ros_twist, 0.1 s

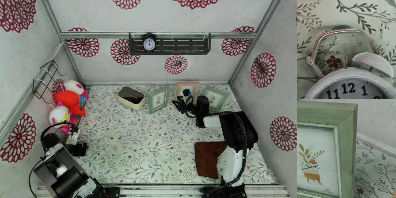R 499 -114 130, 70 69 -19, 70 -72 -2, 44. L 238 459 35, 55 -5 -84, -9 -100 0, 91. Camera -124 59 886, 64 0 -77, 0 -100 -1

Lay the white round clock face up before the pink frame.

right_twist: {linear: {x: 0.000, y: 0.000, z: 0.000}, angular: {x: 0.00, y: 0.00, z: 0.00}}
right_gripper: {position: 0.044}
left_twist: {linear: {x: -0.003, y: -0.004, z: -0.005}, angular: {x: 0.00, y: 0.00, z: 0.00}}
left_gripper: {position: 0.091}
